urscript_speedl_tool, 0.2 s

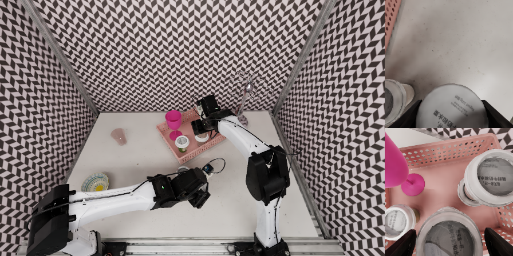R 43 639 541, -23 81 54, 92 0 39, 84. L 26 677 249, 46 80 39, 66 -2 -75, 67. Camera 793, -1 77 64, 100 1 0

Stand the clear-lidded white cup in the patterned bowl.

speedl(in_tool([0.005, -0.005, -0.046, 0.00, 0.00, 0.00]), a=5) # right
rq_move(26) # right
speedl(in_tool([-0.019, -0.063, -0.058, 0.10, 0.01, -0.13]), a=5) # left
rq_move(80) # left
